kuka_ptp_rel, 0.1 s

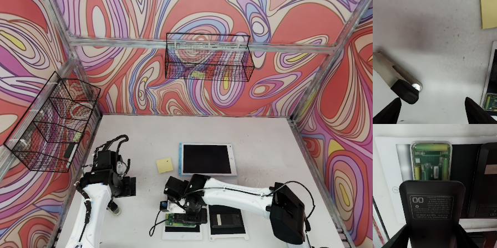R joints 65 120 96 -64 0 -22, 177 64 68, 2 3 -100, 100 -6 2, 58. L joints 7 69 53 -55 3 3, 252 327 131, 31 -2 -95, 8 -100 5, 79. Camera -87 114 894, 66 -4 -75, -3 -100 3

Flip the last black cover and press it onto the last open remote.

R: PTP_REL {A1 -0.01, A2 0.21, A3 0.24, A4 -0.08, A5 -0.03, A6 -0.07}
R: GRIP(16.9)
L: PTP_REL {A1 0.02, A2 -0.24, A3 -0.19, A4 0.11, A5 0.20, A6 0.10}
L: GRIP(79.9)
